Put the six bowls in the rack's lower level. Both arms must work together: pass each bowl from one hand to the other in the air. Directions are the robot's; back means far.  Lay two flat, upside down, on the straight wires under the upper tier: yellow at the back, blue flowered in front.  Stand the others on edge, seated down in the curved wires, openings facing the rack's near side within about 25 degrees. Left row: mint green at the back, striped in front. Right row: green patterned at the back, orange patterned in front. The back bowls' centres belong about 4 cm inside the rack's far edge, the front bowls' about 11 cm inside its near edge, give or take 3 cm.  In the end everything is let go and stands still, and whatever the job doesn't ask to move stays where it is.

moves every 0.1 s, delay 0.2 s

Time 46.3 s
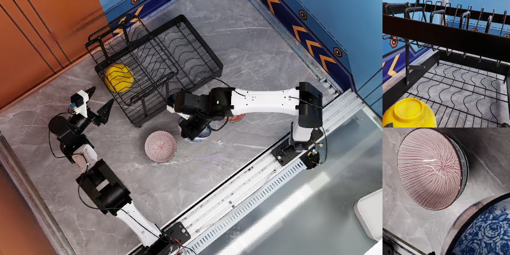C574 R490810339457588480559544568006 L422806373558502582581487443080

R492448506490509522495 L516500474497488485505
R492445506488509523495 L517500474497487483505
R492449506491508521495 L513503480497489485500
R492444506490508523495 L514499481497487484500
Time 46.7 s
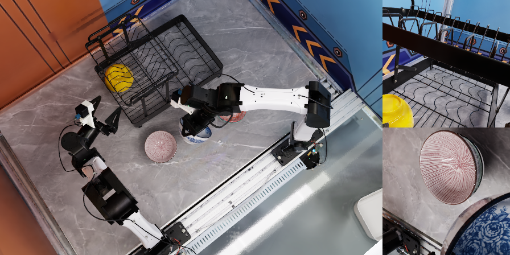C574 R491804338448580470560559554006 L430802362550498587584474452088

R492440506488509524495 L518495481498486482500
R492446507492508522495 L515500485497488484500
R492442508491508522495 L515496487498487483500
R491438508490507523495 L515496487498485481500
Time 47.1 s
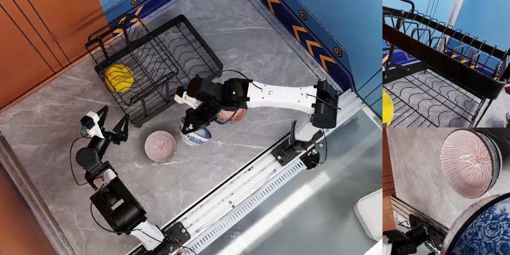C574 R491799338441572463559570541006 L436799355542494590583464458088

R493442508492507522495 L515501487497486481500
R494439510491507523495 L518498487498486481500
R494435510490507523495 L517497487499485481500
R494438510491506522495 L514502488498486482500
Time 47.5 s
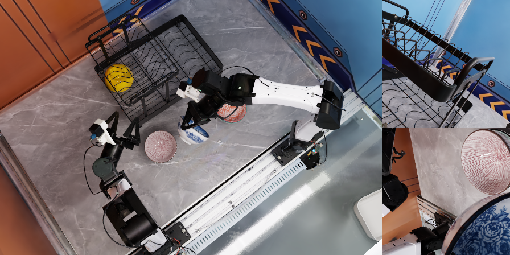C574 R490792339434562458557578527006 L445794350534488593580452465088

R495433512490507523495 L515500486499485481500
R496429512488507525495 L514500485499483480500
R498434510492506523495 L509506489497485483500
R499431512491506524495 L508507488497484482500
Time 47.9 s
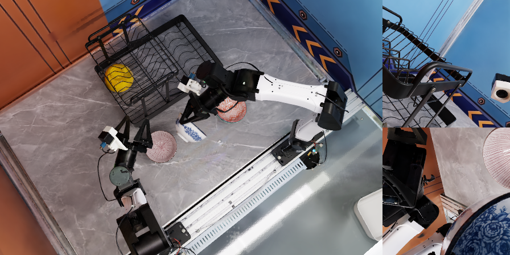C574 R489785342427551454553584510006 L454788345524481595575442470088

R500428513489506524495 L507511487495482479500
R501435512492505523495 L503520490493485482500
R504436514493505522495 L505516489495485482500
R507435514493505522495 L504517490494483480500
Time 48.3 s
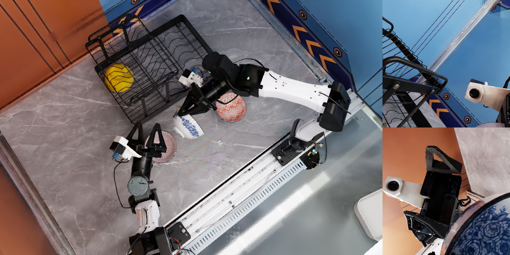C574 R488776345421537451546588492006 L464782339514473595568433471088

R509440515496505521495 L513516487494483478500
R509445513499505520495 L514510485495483478500
R508451507503504518495 L507510489493480479500
R507456502506503517495 L506513492490480480500
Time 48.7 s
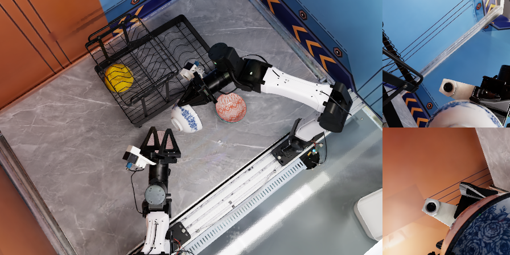C574 R488769351417525450540588477006 L475775332502466594555422471088

R507459501508503516495 L498518499489482486500
R507461502508504516495 L498512500491484489500
R507462502509504515495 L500511501492487492500
R507462502509504515495 L508509500492491493500
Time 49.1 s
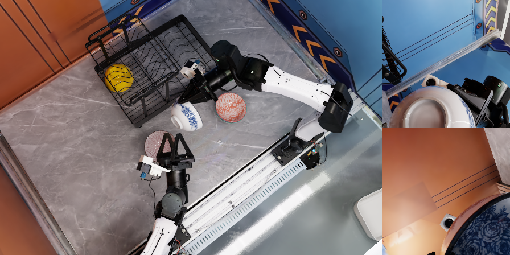C574 R488768351417523449540588474006 L481773329489468594543413476088

R506464503509504515495 L509509501493493495500
R503471504508504512495 L504511503493493498500
R499482505505504508495 L504513504493495500500
R496493505503503504495 L505514505493497501500
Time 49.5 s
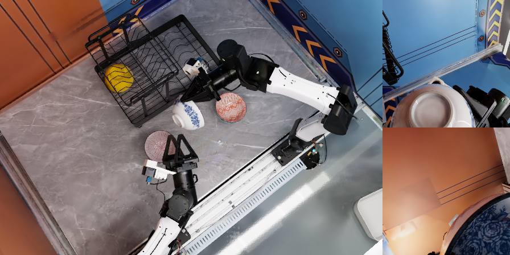C574 R490761350415518451532592478006 L484770327482470594536409478088

R496498504 L508513505493498501500
R497500502 L509512505493499502500
R498501501 L510512505494499502500
R498501500 L510512505494499502500
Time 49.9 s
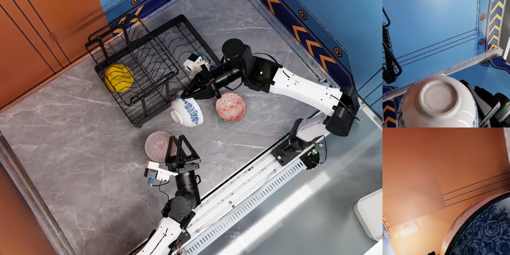C574 R490758351413515454526594480006 L486769326480471594533408479088

R499502500 L508514506494499503500
R499502500 L506515507494498503500
R499502500 L504516508494498504500
L504516508494498504500
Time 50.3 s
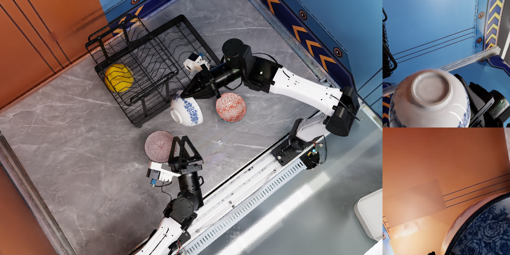C574 R490758351412515454526595481006 L488768325481471594531407478088

L504515507494498504500
L504515508494498504500
L503512506495499504500
L502509504496499503500
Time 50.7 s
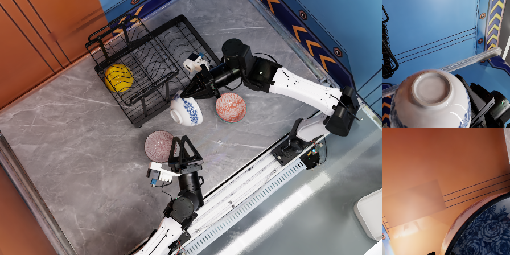C574 R490758351412515454526594480006 L488769325480472594531407479088

L501506502497499502500
L500502500
hold
hold
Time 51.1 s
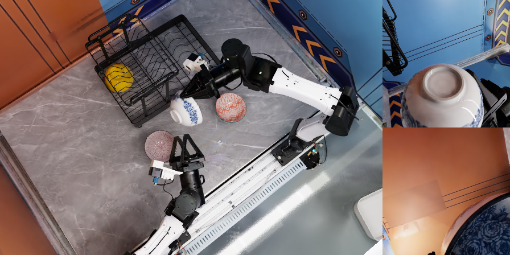C574 R490758351412515454526594480006 L488772327480476595534407483088

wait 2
L500498505501501500500
L500497509501502499500
L496495519502502498500
L491492526502501497500
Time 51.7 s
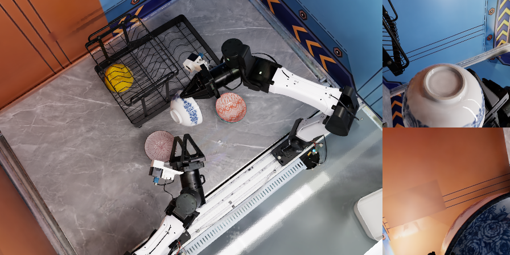C574 R490758351412515454526594480006 L489772327480476595534407484088

L489492529502501497500
L492492526502503497500
L496495518502504497500
L497495515501504498500
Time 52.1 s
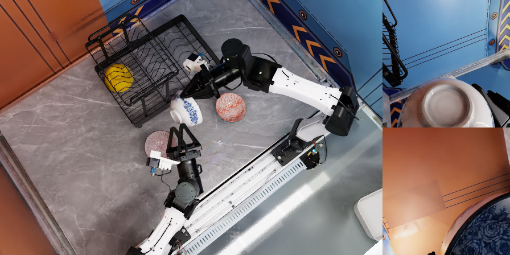C574 R490758351412515454526594480006 L485770335477476594534407485088

L497495513501503498500
L495494513502502498500
L496497509
L496498507
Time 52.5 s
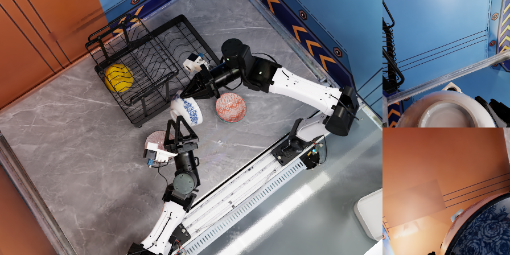C574 R490758351412515454526594480006 L484768340478476594533407484088

L495495506502501498500
L496495505
L497496504502501498474
L498498502501501498474
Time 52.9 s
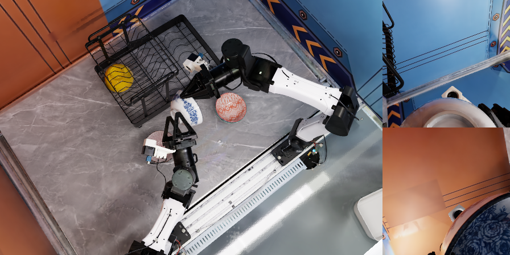C574 R490758351412515454526594480006 L482768342477476594533407484088

L498498501501501498486
L498498501
L497498501
L498498501
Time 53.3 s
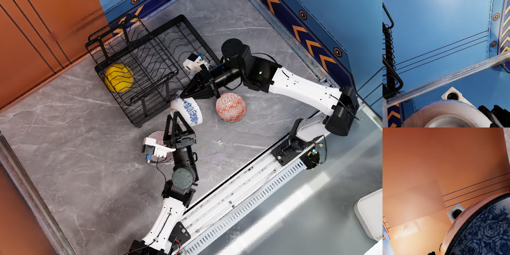C574 R490758351412515454526594480006 L483768342478476595533407484063

L500497501
L502497502502500499500
L504499503501500499495
L506501504501500500495
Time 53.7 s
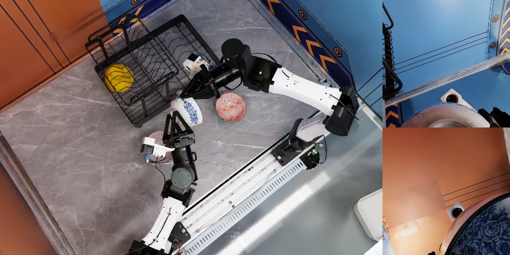C574 R490758351412515454526594480006 L482768343478476594532407484063

L504499501501500500495
L503499501
L502499500
L502499500
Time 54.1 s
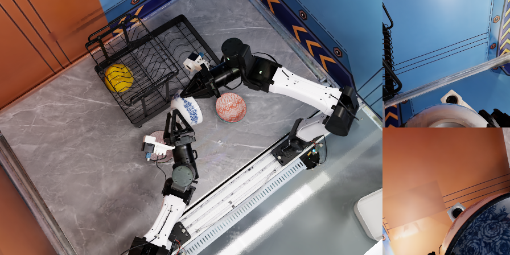C574 R490758352412515455527594480006 L482768344477476594532407484058

L502499500
L503499500
L502499500501500500472
L502499499501500500472
R500498498 L503499499501501499482
